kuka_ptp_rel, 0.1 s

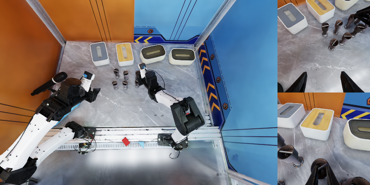R joints 32 107 53 26 -1 0, 429 -43 106, 76 47 -45, 53 -85 0, 16. L joints -24 50 51 -46 -3 -3, 242 206 215, 66 -24 -71, -34 -94 1, 60. Camera 15 -35 849, 34 -2 -94, 9 -99 5

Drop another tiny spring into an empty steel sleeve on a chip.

R: PTP_REL {A1 0.01, A2 -1.38, A3 0.71, A4 -3.99, A5 0.01, A6 -1.39}
R: GRIP(16.0)
L: GRIP(60.3)
